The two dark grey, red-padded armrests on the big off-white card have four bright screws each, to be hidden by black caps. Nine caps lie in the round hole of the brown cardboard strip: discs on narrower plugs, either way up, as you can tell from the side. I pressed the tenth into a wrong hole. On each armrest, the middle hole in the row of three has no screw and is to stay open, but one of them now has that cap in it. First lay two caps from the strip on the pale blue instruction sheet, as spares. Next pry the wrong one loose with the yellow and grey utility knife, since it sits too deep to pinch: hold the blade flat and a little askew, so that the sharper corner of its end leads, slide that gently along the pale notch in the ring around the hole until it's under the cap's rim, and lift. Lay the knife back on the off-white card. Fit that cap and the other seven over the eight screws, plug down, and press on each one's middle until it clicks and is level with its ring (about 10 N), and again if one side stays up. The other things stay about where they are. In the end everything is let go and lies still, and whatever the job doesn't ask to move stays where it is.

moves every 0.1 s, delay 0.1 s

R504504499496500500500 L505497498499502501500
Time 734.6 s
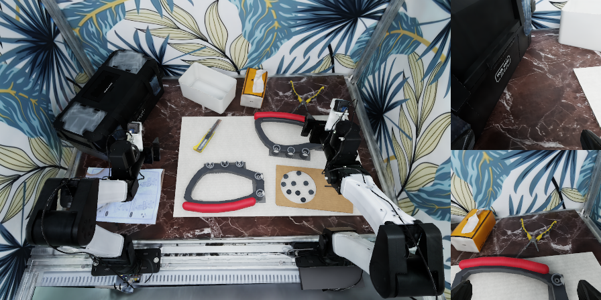C561 R575671377502528596600507496092 L427698373501538592600508496093

R507507498491500500500 L509495497499503501500
R515516494480498500500 L527486490497509503500
R523519493471498500500 L544477485497514505500
R529525490463496499500 L558479480494521508500
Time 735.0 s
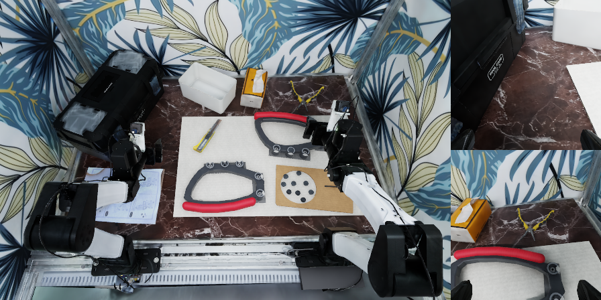C561 R579674376503539592600507494092 L432697371506540591599508490093

R527536486456494500500 L562488479491525510500
R525547479451493501500 L565501475488527513500
R523549474449492502500 L570509470486529514500
R519543472453492502500 L575508468486531514500
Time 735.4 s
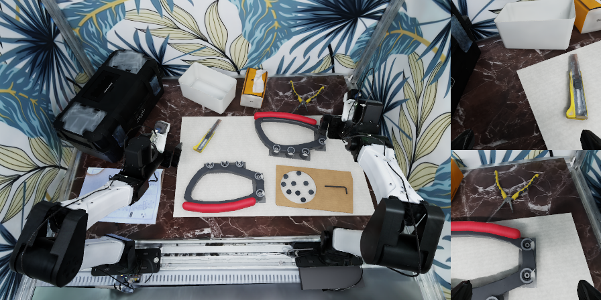C561 R591681376504570571600502492092 L454691366526546585592515463093

R516536471459493502500 L575504468488531514500
R509525473469494502500 L574504469488531514500
R505517476477495501500 L573509468487531515500
R502508482485496501500 L572510467487531515500
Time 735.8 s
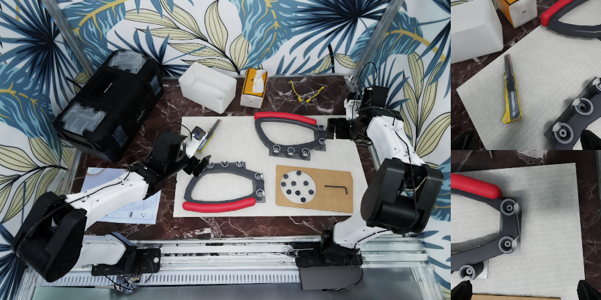C561 R597691372501591541600501495092 L480690358546558567572520433093

R502503488491497500500 L572509466487532514500
R502500492494498500500 L572507464487532514500
R502500494496499500500 L572507464487532514500
R502499496497499500500 L571507462487533514500
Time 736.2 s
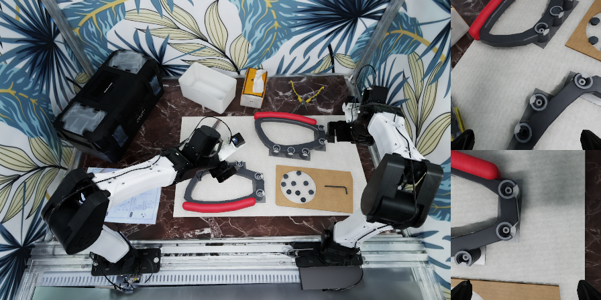C561 R597693369500594534600501498092 L507691350556570543544519412093

R503499497 L569508461486533515500
R502499498 L562510461486534516500
R501499498 L556511462486534516500
L548522462487529515500
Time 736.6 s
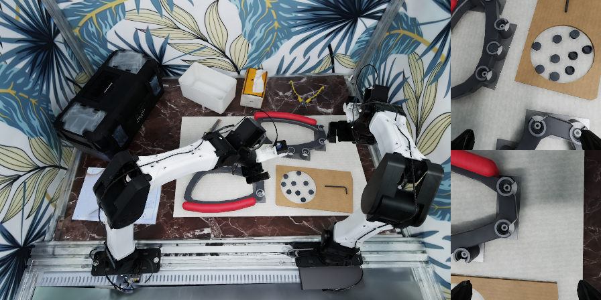C561 R597692368500595532600501498092 L534691343558579517511513402093

L544532461487525514500
L532541464489519512500
L524543469490515511500
L511533477492510508500
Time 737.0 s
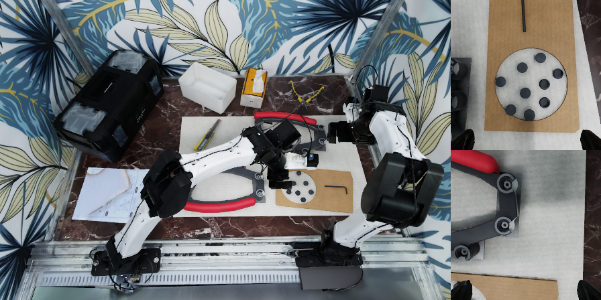C561 R597692368500595531600501499092 L552699336552585498487506401093

L507521486494507505500
L501509490495505503500
L501503492496503502500
L499502492497503502500
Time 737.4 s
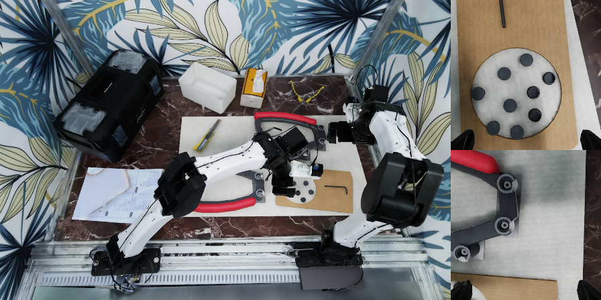C561 R597692368500595531600501499092 L555705333548587492481502402093

L498504492496503502500
L498506492496502502500
L498505492496502502500
L498505493497502502500
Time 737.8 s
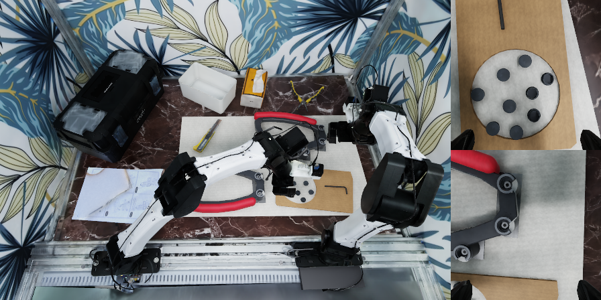C561 R597692368500595531600501499092 L555705333548587491480501402093

L499503495
L500501497
hold
hold
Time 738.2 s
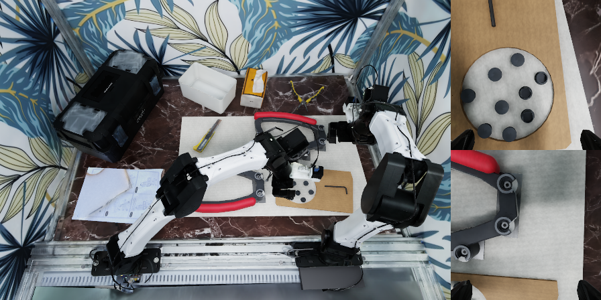C561 R597692368500595531600501499092 L554706331546588488479498402093

hold
hold
L500504501500500499474
L501508500500500500474
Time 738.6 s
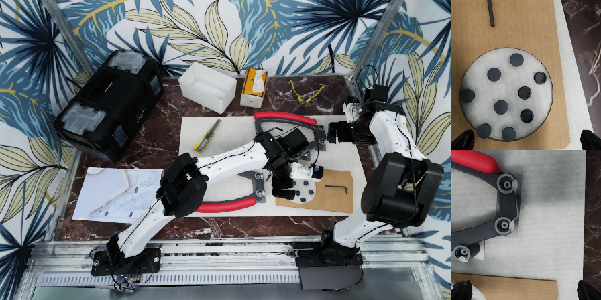C561 R597692368500595531600501499092 L554706331546588488479498402087

L501514500500500500460
L501520500500499500464
L500524499500499500469
L501525499500499500486
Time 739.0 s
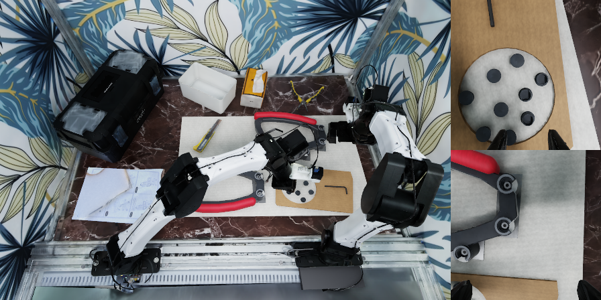C561 R597692368500595532600501499092 L554708331547588488479498402033

L502523500501499500495
L503522501
L502521501
L501521501
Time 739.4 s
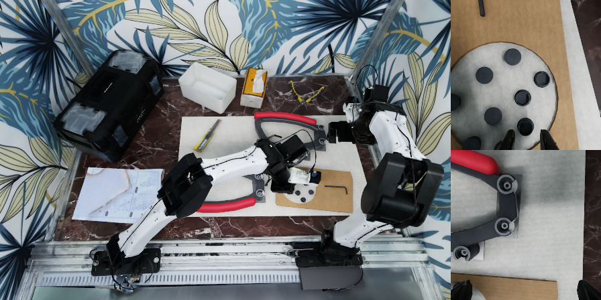C561 R597692368500595532600501499092 L555714330547588488478498402024

L500515502
L499511502
L499507502
L499507501
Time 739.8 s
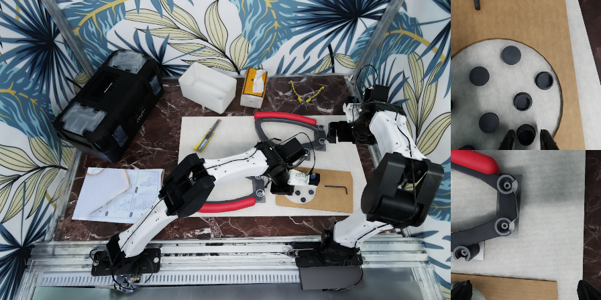C561 R597692368500595532600501499092 L555717330547587488478498402024

L498507501
L498506501
L498505501
L499502502
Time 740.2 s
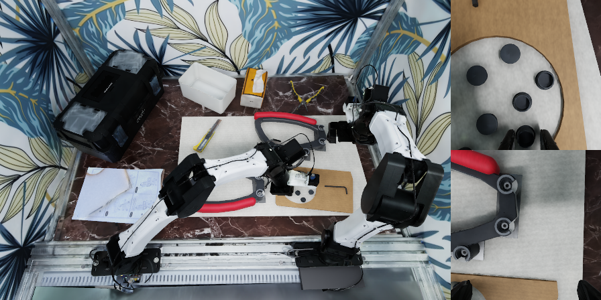C561 R597692368500595532600501499092 L555718330547587488478498402024

L499502502
L499501501
hold
hold
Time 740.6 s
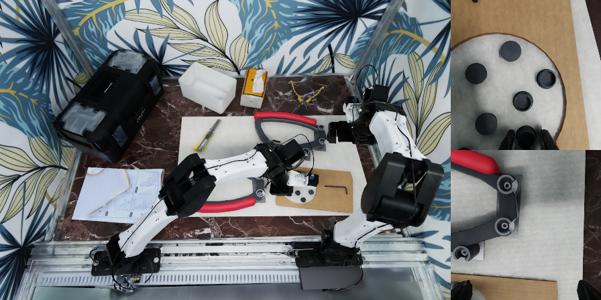C561 R597692368500595532600501499092 L555719330547588489479498402024

hold
hold
L500498500500501499485
L500499500500501500485
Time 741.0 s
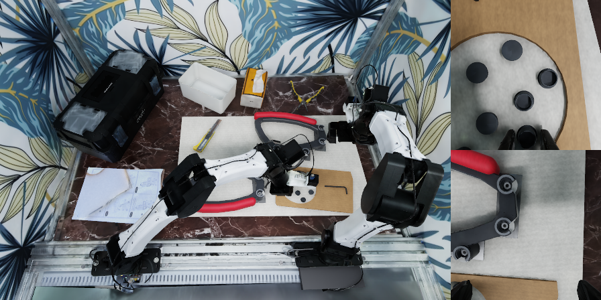C561 R597692368500595532600501499092 L555719330546588489479499402020

L500498500500501500493
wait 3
L500499500499500500504
hold
L500495500
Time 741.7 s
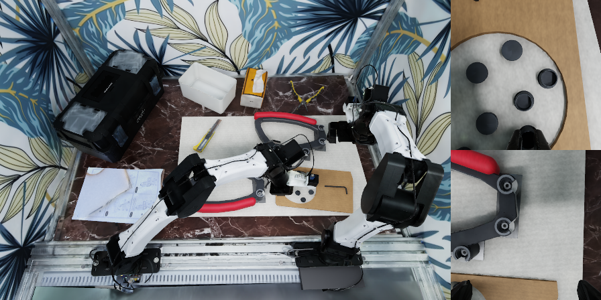C561 R597692368500595532600501499092 L555719330546588489479499402013

L501491500
L501485501
L501481500
L499468500
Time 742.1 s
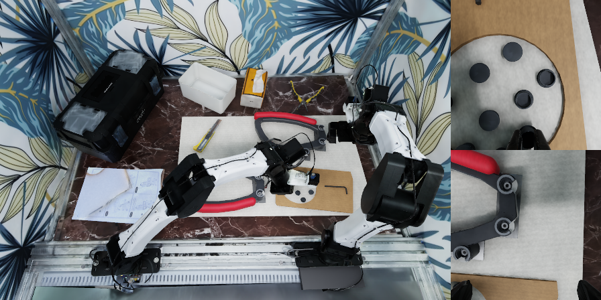C561 R597692368500595532600501499092 L555717330546588489479498402013

L498456500
L489455501500498498500
L479459502500495498500
L460471503500490499500
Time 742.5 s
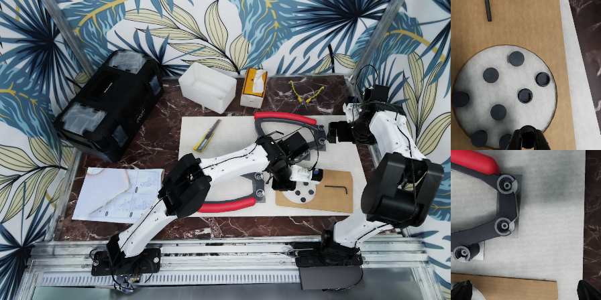C561 R597692368500595532600501499092 L554709330545588488479498402013

L450478507500486498500
L439484515502480497500
L437485522504477495500
L435484523505475494500
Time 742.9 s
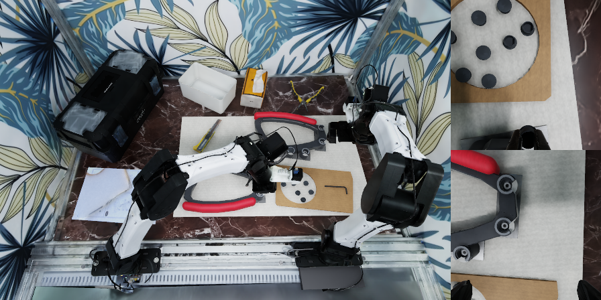C561 R597692368500595532600501499092 L535707328542590490491493401013

L435484524506475493500
L433485524506475493500
L431488523506475494500
L429490522506475495500
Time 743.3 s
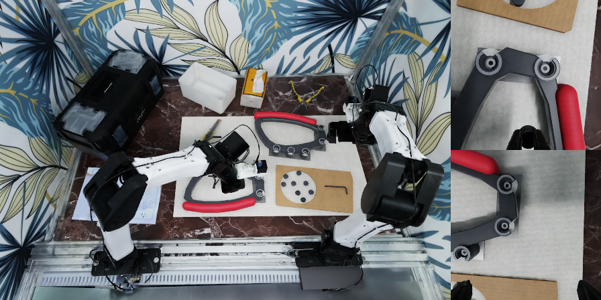C561 R597692368500595532600501499092 L510706331544590502515495401013

L428492520506475496500
L427493519505475496500
L425494518505476497500
L424496517505476498500
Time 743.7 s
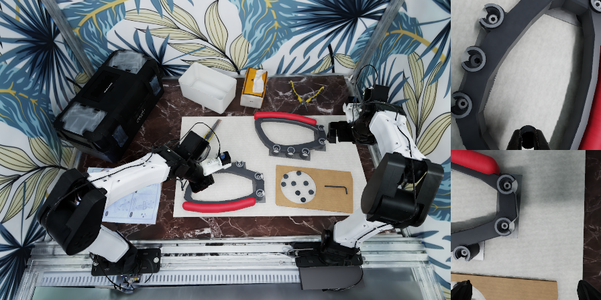C561 R597692368500595532600501499092 L484705336543589515540496408013

L424497515504477498500
L424499512503479499500
L424500509502481499500
L429502505501483499500
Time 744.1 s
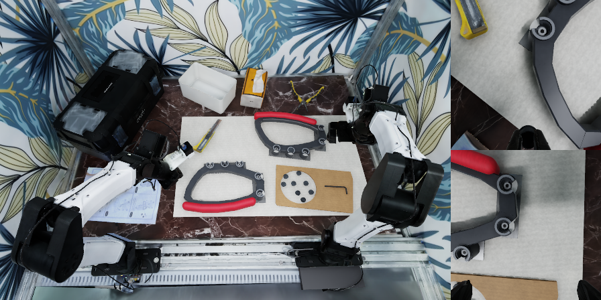C561 R597692368500595532600501499092 L458704341537588530565499424013

L433503502501485499500
L452509499501490498500
L467514497501494498500
L486524496
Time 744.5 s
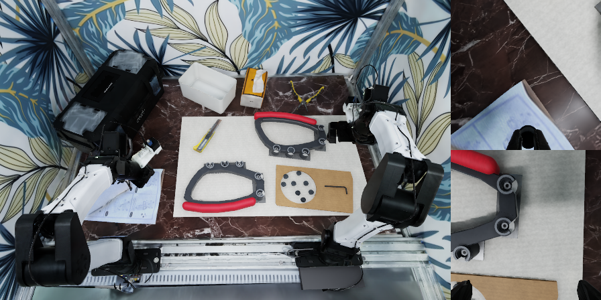C561 R597692368500595532600501499092 L435706343529589536580499439013

L496530499502502498500
L500528502503502499500
L501520505504501499500
L501511508506500499500
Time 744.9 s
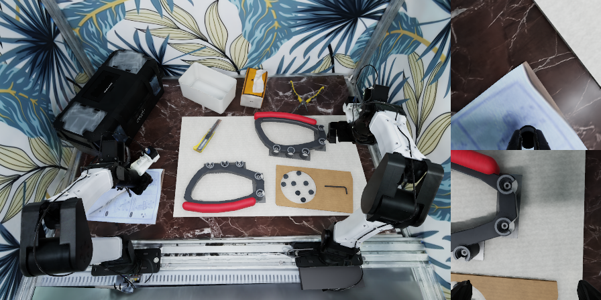C561 R597692368500595532600501499092 L433715340530590533579496439013

L501508507506500499500
L501506504504500499500
L501504502503500499500
L501501502503500499500
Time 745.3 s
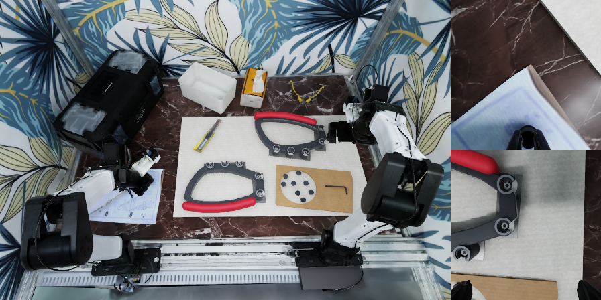C561 R597692368500595532600501499092 L433718342530589536579498439013

hold
L501502499
L501502499
hold
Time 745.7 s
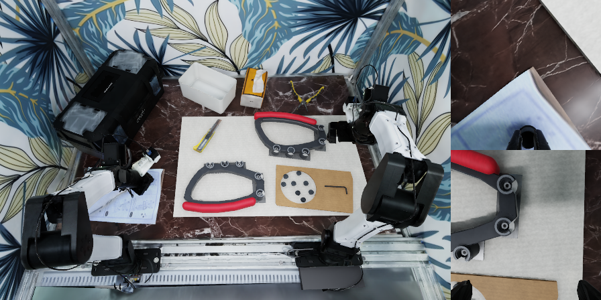C561 R597692368500595532600501499092 L433718342530588537579499439013

hold
hold
hold
hold
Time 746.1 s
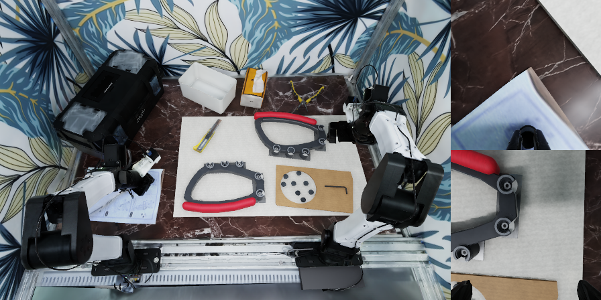C561 R597692368500595532600501499092 L434719342530588537579499439013

hold
L500499500500500500514
L500499500500500500512
L500499500500500500508
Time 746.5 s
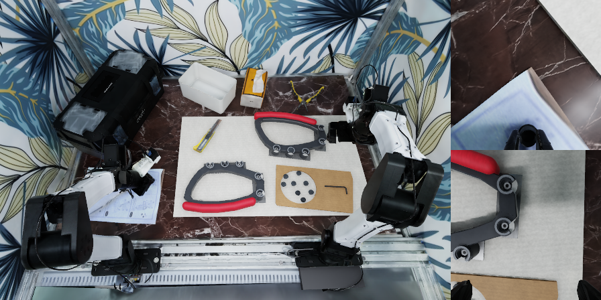C561 R597692368500595532600501499092 L433719342530587538579499439020

hold
hold
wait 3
L501493499
L502486499
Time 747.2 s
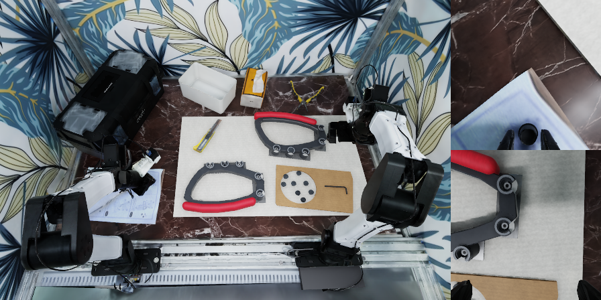C561 R597692368500595532600501499092 L433718342530587538579499439025

L512475498500503500500
L522466498500506499500
L542463495499510499500
L555464489498512499500
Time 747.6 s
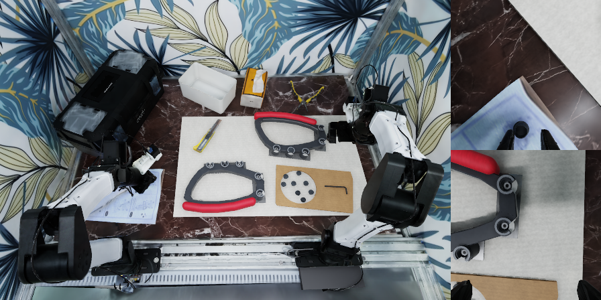C561 R597692368500595532600501499092 L438710342533586539576500435025

L564478485496514499500
L563490485496514500500
L565499487497514501500
L568503490498514502500
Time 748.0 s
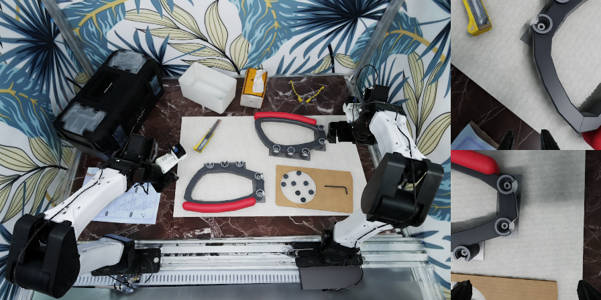C561 R597692368500595532600501499092 L460703338543585529559498419025

L572501494501515501500
L575498499503514500500
L577496501504514498500
L579496501504515498500
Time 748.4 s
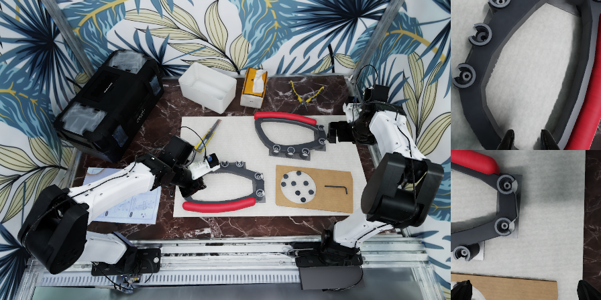C561 R597692368500595532600501499092 L484704332548586515539495408025

L580497499504516498500
L581498498504517498500
L581499496504517498500
L581501494503518498500
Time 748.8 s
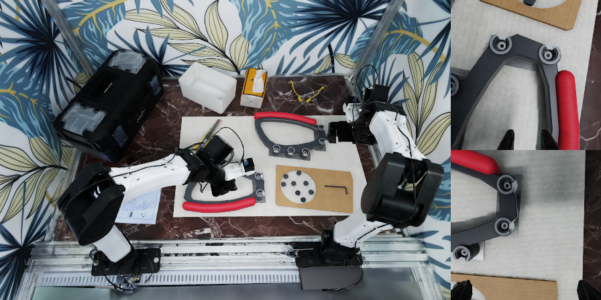C561 R597692368500595532600501499092 L510703330552585506519495402025

L580502490502520498500
L579504487501521499500
L569507485501522500500
L560509484500523501500
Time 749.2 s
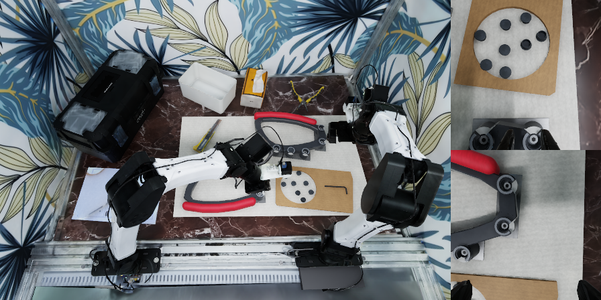C561 R597692368500595532600501499092 L537702329556583498498499400025

L553518483499519502500
L552526483499515503500
L543534483499511504500
L535538483499509504500
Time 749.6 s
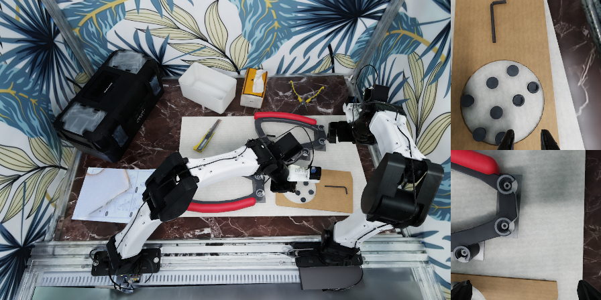C561 R597692368500595532600501499092 L557704327557581489481500402025

L521532487498507504500
L514524492499505503500
L508516495499503502500
L505511495
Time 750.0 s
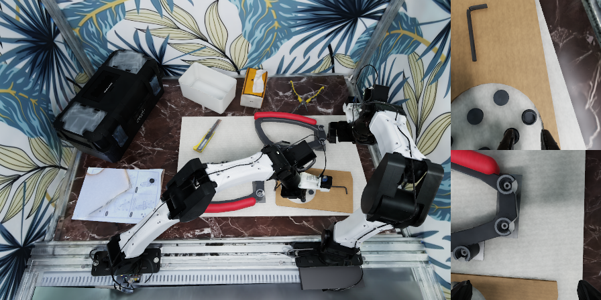C561 R597692368500595532600501499092 L564711325555582485475499403025

L503511494
L503512495
L503512495
L503512495
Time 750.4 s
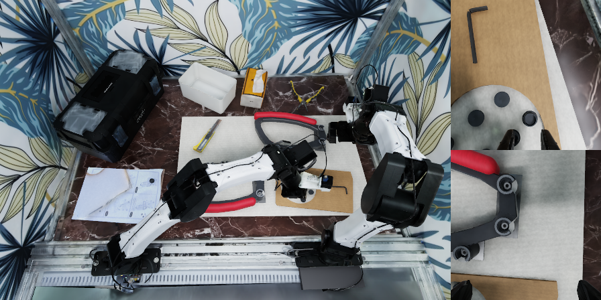C561 R597692368500595532600501499092 L564711325555582485474499403025

L502511495
L502508496
L501503498
hold
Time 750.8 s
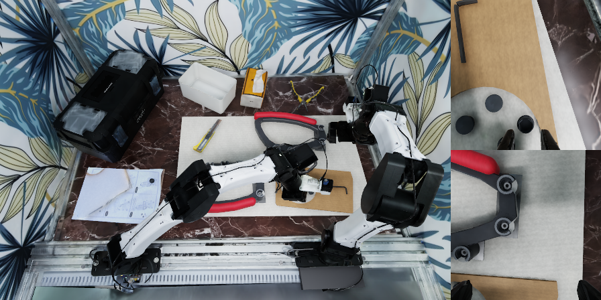C561 R597692368500595532600501499092 L565714323553583483473498404025

L501498501
L500498501
L500498501
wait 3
L503503501
L505507501
L505512501
L504517500
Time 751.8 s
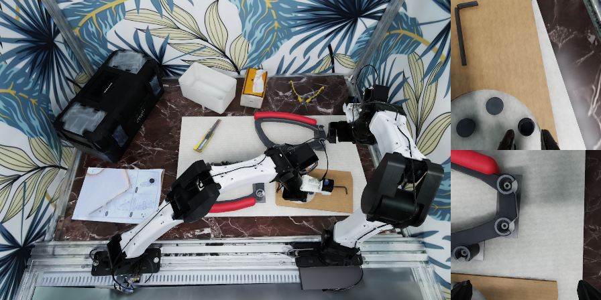C561 R597692368500595532600501499092 L566714323553583484473498404025

L502515500
L502511500
L501508499
L500508499
